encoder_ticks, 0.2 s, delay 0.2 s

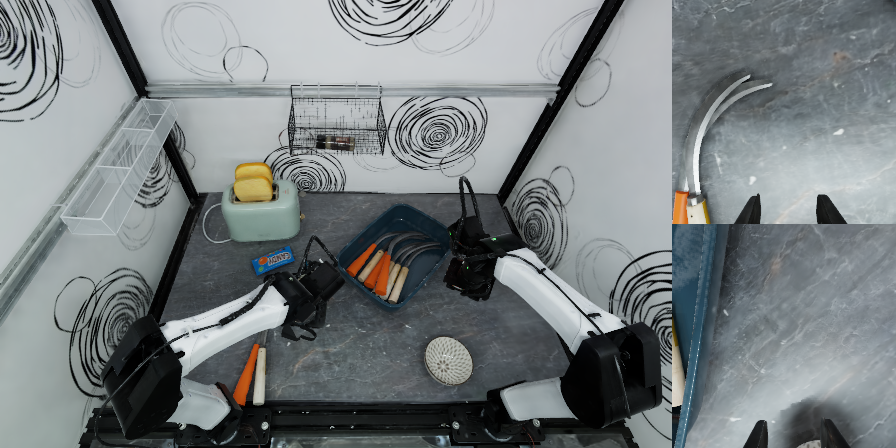R joints 14 81 64 -61 10 43, 276 -262 148, 24 -13 -96, -50 -87 -1, 31. L joints -48 80 56 -52 -16 -41, 223 130 117, 36 2 -93, -8 -100 -5, 31. Camera -132 68 872, 65 -2 -76, -1 -100 1
2211,2966,2771,1356,2166,2541,31,1508,2963,2683,1458,1861,1580,31

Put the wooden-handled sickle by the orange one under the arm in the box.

2211,2966,2771,1356,2166,2541,31,1594,2633,2447,1329,1929,1564,31
